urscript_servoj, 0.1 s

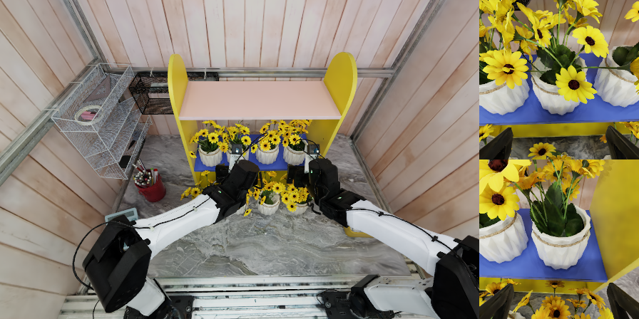R joints 27 79 48 5 23 10, 400 -177 209, 90 2 -43, 3 -100 1, 94. L joints -44 94 65 -3 -38 -21, 398 59 219, 91 -2 -41, -3 -100 0, 93. Camera -50 61 802, 63 -1 -77, -2 -100 0
servoj([0.4724, 1.3845, 0.8325, 0.0809, 0.4047, 0.1715]) # right
rq_move(0) # right
servoj([-0.7720, 1.6386, 1.1266, -0.0443, -0.6717, -0.3654]) # left
rq_move(4) # left

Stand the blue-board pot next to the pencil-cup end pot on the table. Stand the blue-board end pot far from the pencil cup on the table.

servoj([0.4116, 1.5689, 1.0435, -0.0196, 0.3370, 0.1733]) # right
servoj([-0.6849, 1.7773, 1.3103, -0.1583, -0.5715, -0.3583]) # left
rq_move(0) # left
